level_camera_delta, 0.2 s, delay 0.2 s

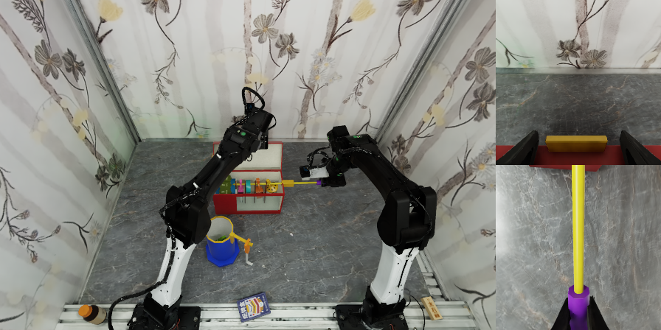R 288 755 539, -13 98 15, -3 -16 99, 15. L 11 650 660, -2 65 76, 100 1 2, 82. Camera 891, 1 77 63, 100 -1 0

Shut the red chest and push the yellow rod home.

R500500500500500500485 L500496499501500499501
